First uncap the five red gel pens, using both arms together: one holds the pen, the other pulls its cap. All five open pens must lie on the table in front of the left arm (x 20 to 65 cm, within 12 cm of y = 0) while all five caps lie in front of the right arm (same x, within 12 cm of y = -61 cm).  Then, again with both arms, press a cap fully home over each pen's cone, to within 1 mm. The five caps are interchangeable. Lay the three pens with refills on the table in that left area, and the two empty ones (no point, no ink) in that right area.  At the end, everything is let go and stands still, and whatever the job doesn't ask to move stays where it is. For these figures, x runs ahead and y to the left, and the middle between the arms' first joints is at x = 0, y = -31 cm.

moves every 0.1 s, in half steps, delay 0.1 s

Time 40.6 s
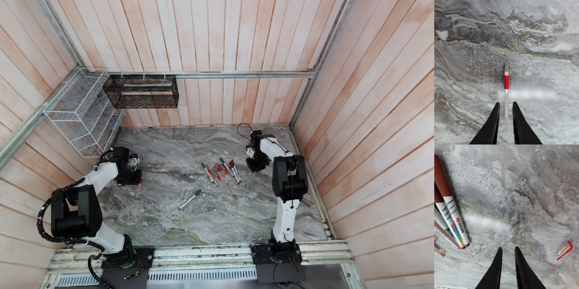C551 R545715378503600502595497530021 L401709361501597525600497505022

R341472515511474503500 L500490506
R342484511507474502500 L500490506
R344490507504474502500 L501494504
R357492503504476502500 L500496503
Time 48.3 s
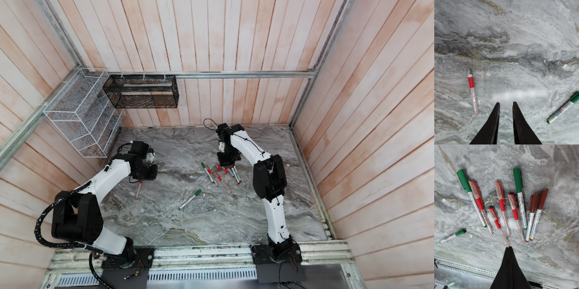C551 R513700376495600498597505525000 L426700363508595529600491500022

R664486499503522489500 L643510508494444497500
R658492502503520489500 L640506508497442497500
R653490507506518489500 L637506505496442498500
R623486513509512489500 L636508501494442500500
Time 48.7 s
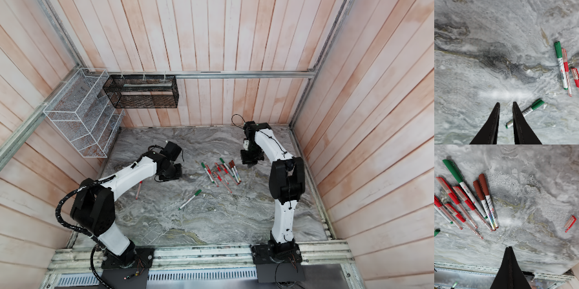C551 R541698377499600496600501508000 L454700364507596529598488517022

R597488512508508490500 L633510501494442500500
R555488507507502493500 L633514498494444503500
R524488505507496496500 L629516493493444504500
R507488505506494497500 L626530493491446505500
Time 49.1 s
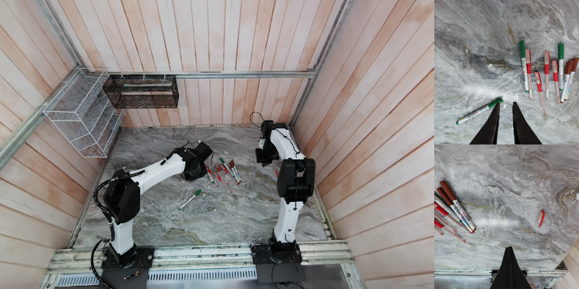C551 R556698378503600497600497500000 L482700366505595530592484536022

R503488503506494497500 L619548492493448507500
R503488503506496497500 L588570487492454510500
R503488503506496497500 L560584486491460511500
R503488503 L516570485491470514500
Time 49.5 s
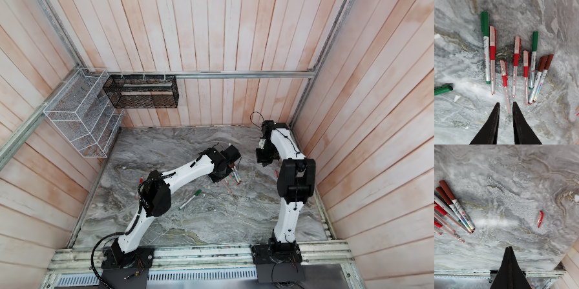C551 R557698378503600498600497501000 L507705367504595530582479553022

R501492501 L493548493494478514500
L478526496497486514500
L477516499498490513500
L479518498497494511500
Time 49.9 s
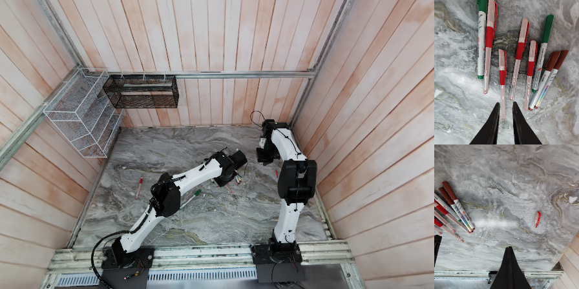C551 R557697378504600500600496503000 L510710366500596529577482561022

L478522496497496511500
L478524496497496511500
L478524496495496513500
L479524495495498513500
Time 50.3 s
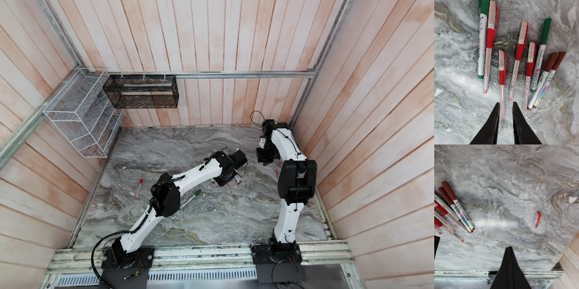C551 R557697378504600500600496503000 L510710366500596529577482561022

L483520496495498510500
L490508501
L497498503
L500494503
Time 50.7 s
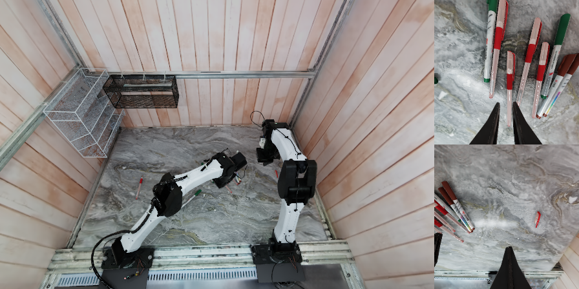C551 R557697378504600500600496503000 L508713365495596526577487562022

L501494504
L503494503
L503494503
L504494502
L503496500
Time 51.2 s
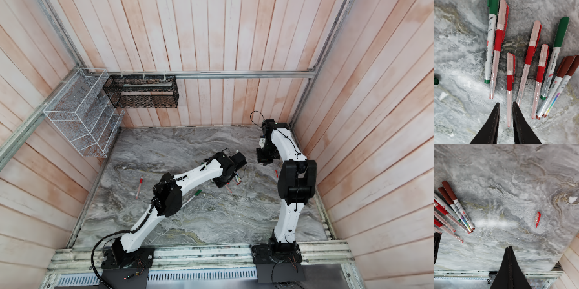C551 R557697378504600500600496503000 L508713365495596527577487563022

hold
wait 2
L501504504500500503500
L502508511500500506500
L501520510498500507500
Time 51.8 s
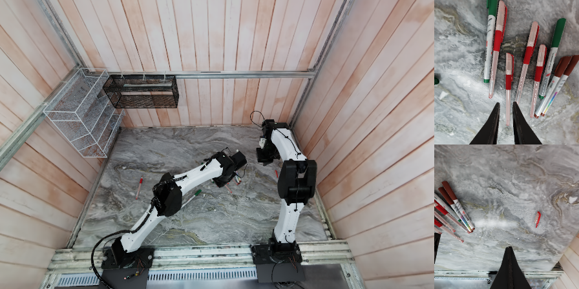C551 R557697378504600500600496503000 L508712366495596527577486563022

L493538504497500511500
L486546497492500512500
L490542498495502510500
L494530500495502507500
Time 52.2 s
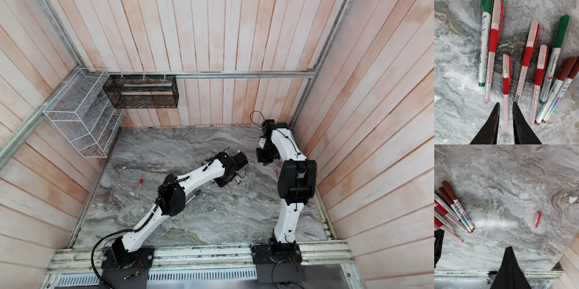C551 R557697378504600500600496503000 L509716367492596526577489563022

L494522500
L494518500
L494516500
L496514498
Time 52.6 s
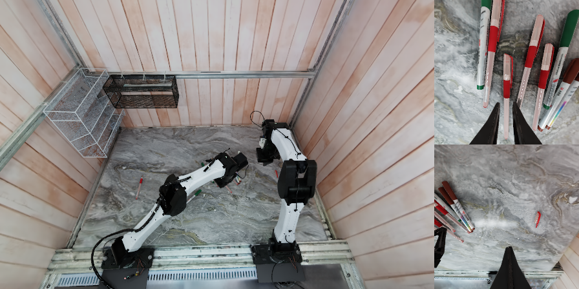C551 R557697378504600500600496503000 L509717367491596526577490563022

L496514498
L496514498
L496514498
L496512498
L497508500
L497504500
hold
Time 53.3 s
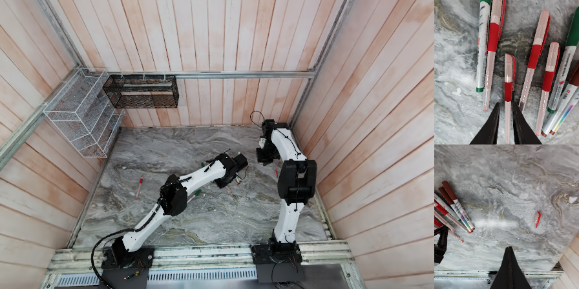C551 R557697378504600500600496503000 L508719367490596525577492563022

hold
hold
R500500500500510508540 L500498500500500500479
R500500500501518516540 L500498500500500500479
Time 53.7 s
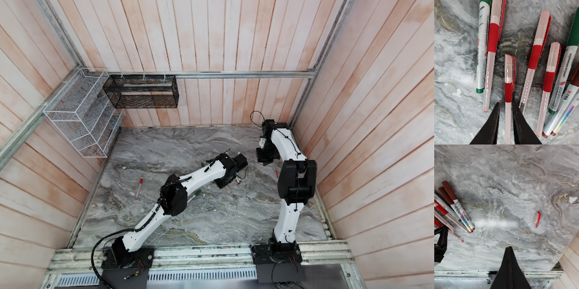C551 R557697378504600500600496503007 L508719367490596525578492562015

R499500501503540536528 L500488500501500499493
R497500503506560551500 L500480500503498497493
R494494505515576564500 L500470500504498496493
R487486512525582572500 L500462500506498495493
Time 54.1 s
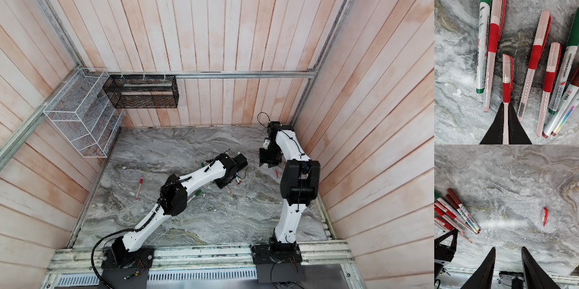C551 R558699377489599500598510484042 L508719367490596525578492562008

R479480522538584574500 L500432500506498495493
R478474536547586573500 L503404500505500493493
R481472544549576563500 L504384502506502492493
R486466556553568555500 L499396496503504494493
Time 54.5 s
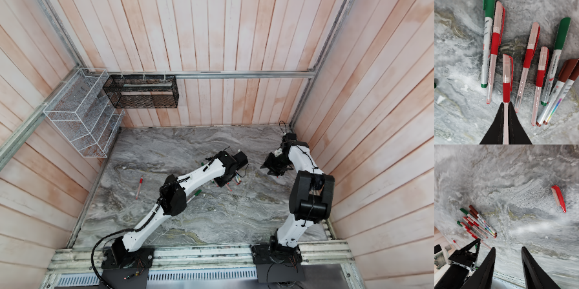C551 R558699373464591521574541448042 L509711368493596528577488562008

R472456555546548539500 L474452480500520500493
R476456551536530524500 L466500474494520505493
R464450544529518517500 L464500473502534496493
R427462523521510511500 L493456495519558458493
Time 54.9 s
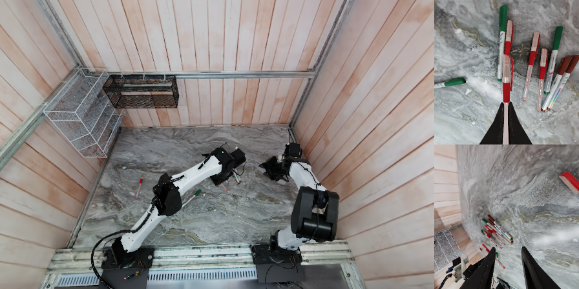C551 R555697376459580544552560439042 L502707363488596524582496557008

R388474496515506508500 L493440493524584437493
R363480484513504505500 L496432493523600425493
R363480486511510503500 L511436501521610416493
R366480492511514503500 L517446495515618416493
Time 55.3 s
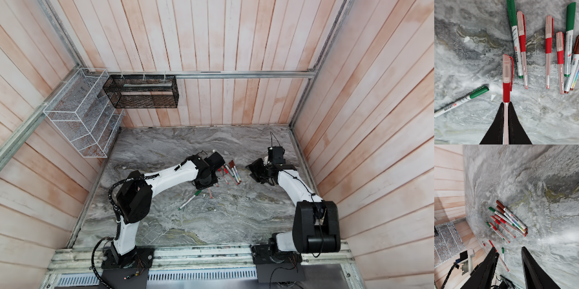C551 R534695370455577544552563443042 L489706357512597523594482528008

R366480495511518503500 L511456479508624420493
R371480498513520502500 L505456463499628422493
R375478500514522503500 L498450450494630422493
R405482511513522505500 L497450443489618429493
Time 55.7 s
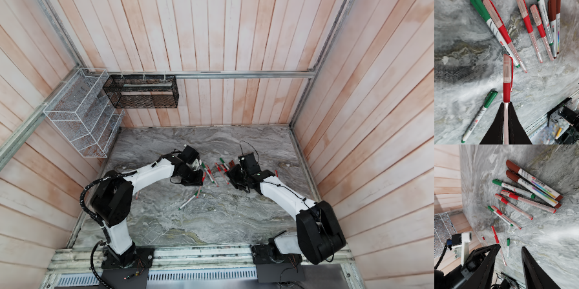C551 R509695362454578543555563445042 L481705356548588504587454483008

R427484523511522506500 L497460438483606440493
R439486534511520506500 L506466444487578453493
R437488535514518506500 L510464448489554461493
R435500527515512508500 L515462460492532470493
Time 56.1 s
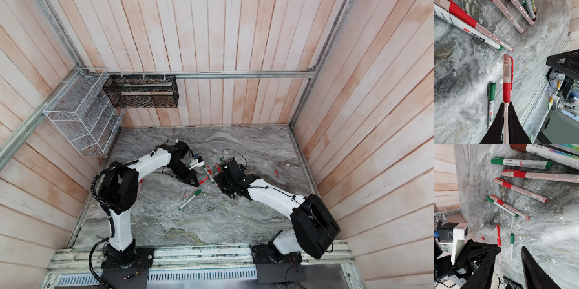C551 R498698359457579544553561442042 L477704352559576473561436453008

R440510520515512508500 L518464475494518476493
R456504523514512509500 L520470487497508479493
R472502523512510508500 L519476491497504481493
R487498525511510506500 L520476492495502483493
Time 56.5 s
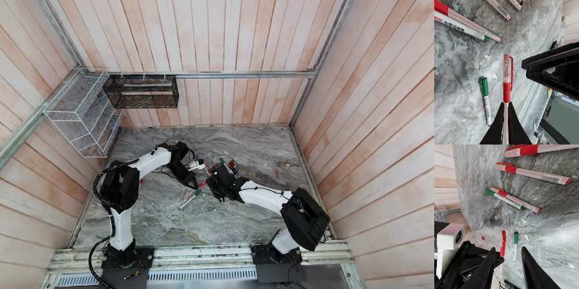C551 R490701357457578546552563442042 L476702349559573466553433448008

R492496524510508505500 L517480495497500484493
R490496522510506505500 L516482497496500487493
R490496522508504503500 L510488499498500491493
R492496521508504503500 L506492500
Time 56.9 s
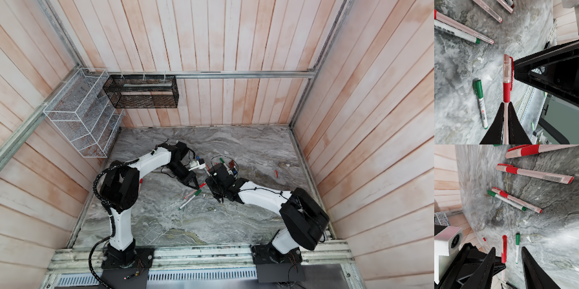C551 R489701358458577548550564442042 L478700348563569464549429449008

R492498521508504503500 L504494502
R494496517507504502500
R495494513506502503500
R497494508
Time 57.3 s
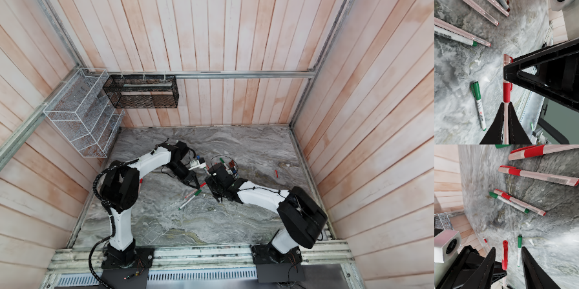C551 R489701360458575550549566443042 L479699348564567464547428449008

R498496504
hold
hold
hold
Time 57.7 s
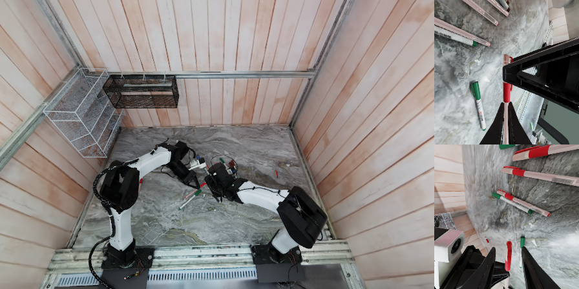C551 R488700360457574551548567443042 L479699348564567463547428449008

hold
R503504500499500499460
R503504500499500499460
R503504500499500499480
R501502499499500499493
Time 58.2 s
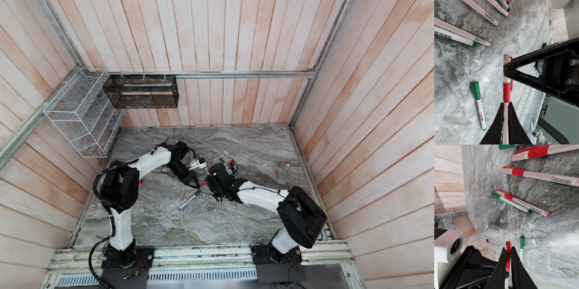C551 R488700360457574551548567443009 L479699348564567464547428449008

R506502503499500499493
R511502506499500499493
R529502523
R548502538
R570504553 L497504497
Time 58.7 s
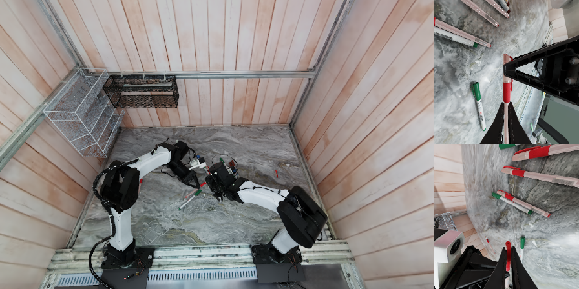C551 R489700361456574550548567444009 L479698349565567464547428450008

R589506565 L493506493
R583504546493488493492 L482504495503496503493
R575504526488472490492 L469504501505490506493
R590500513478454479492 L430504512516476515493
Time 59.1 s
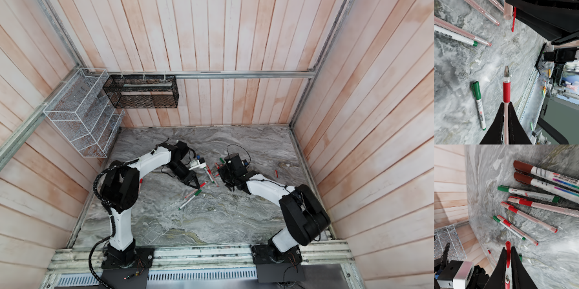C551 R505701373461576552546565440009 L478700347564568463548428451008

R606494509473440473492 L398492531529462523493
R625494500468428464492 L363484543541448533493
R634504484460418458492 L346484554543442542493
R639512468457414453492 L336494557540438550493
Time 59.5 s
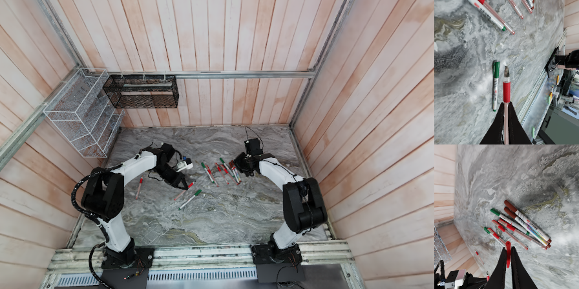C551 R526700382466586538566551444009 L462700348561577480564438455008

R642512460457412450492 L332502559536436554493
R648518455461412449492 L326510553530434559493
R654520458464414446492 L322510551527432562493
R643544462470422449492 L323524550524434562493
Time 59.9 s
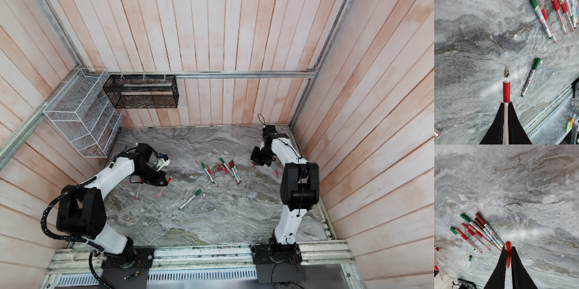C551 R550703385481597515591523466009 L437700353541591507588462471008

R628562468475430452492 L323540550520436560493
R588576469480448466492 L355564543516446550493
R555578477485462478492 L383576541515456543493
R522570480489476488492 L427578536514470530493
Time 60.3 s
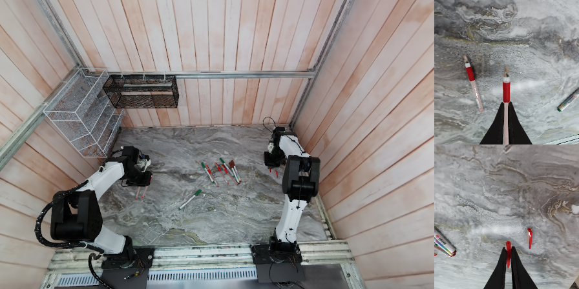C551 R569713383501600504600500492009 L415707357514597518599487495008

R508558485492486494492 L455570533513480520493
R502534487496492498492 L470542535518486514493
R499518490496494501492 L477522534518488511493
R496510487494496503492 L480508532517488509493
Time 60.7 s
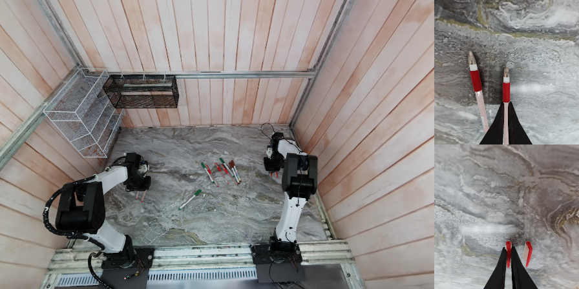C551 R571721382504600503600496500009 L410719357505598519600494500008

R495506483493498501492 L480504523512490508493
R495506480491498502492 L484504518508490506493
R494506478489500502492 L484504515508490506493
R495506477489500502492 L484504512507490507493
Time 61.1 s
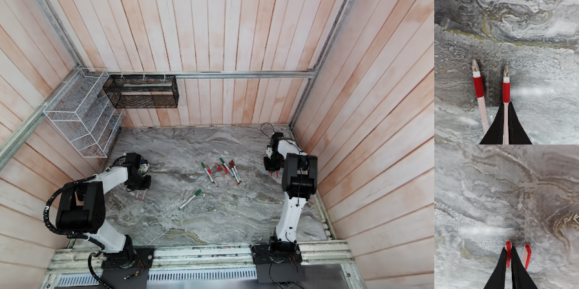C551 R571721383505600505600495501009 L410719359505597522600495501008

R494506478489500502492 L484502512507490507493
R495504483491500502492 L485502511505492506493
R496502487 L490502507503494503493
R496500493 L494502503
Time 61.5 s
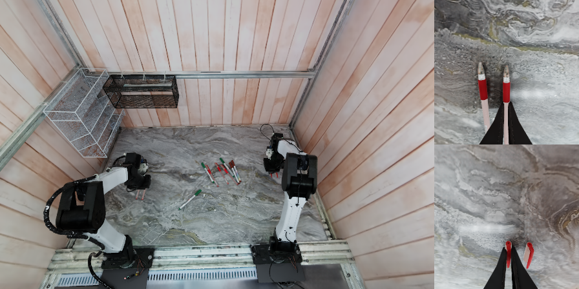C551 R571722381504600501600496501009 L409719361502597524600497503008

R497500497
hold
hold
hold
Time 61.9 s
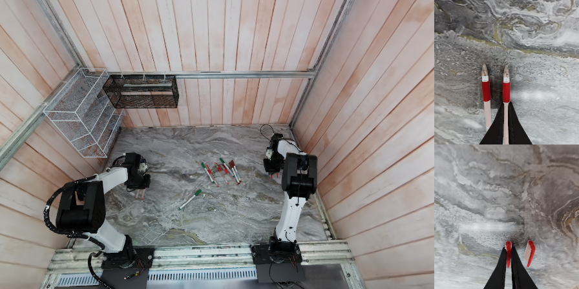C551 R571722380504600500600496501009 L408719361501597525600498505008

hold
R500490503504500499514 L500492497503500500514
R500482503507500499514 L500482497506500500514
R500472503510500499512 L501472499508500500512
R500462503513500499500 L500462503514500501500
R501432507513500499500 L500442506514500501500
